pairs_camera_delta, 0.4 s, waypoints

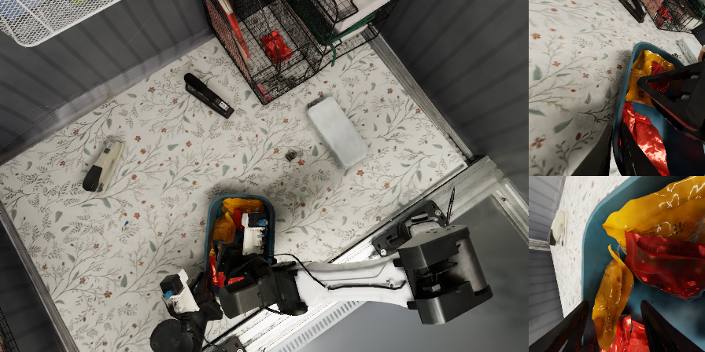R -85 167 698, -57 -30 76, 78 10 62, 64. L -141 240 676, 6 -63 77, 93 -25 -28, 9. Camera 774, 0 -16 -99

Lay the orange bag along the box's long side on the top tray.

R: position x=-21 y=-8 z=+19 rotation rx=-0.7 ry=-3.1 rz=+0.5 grip=+1 | L: position x=+0 y=+0 z=+0 rotation rx=+0.0 ry=+0.0 rz=-0.1 grip=-4
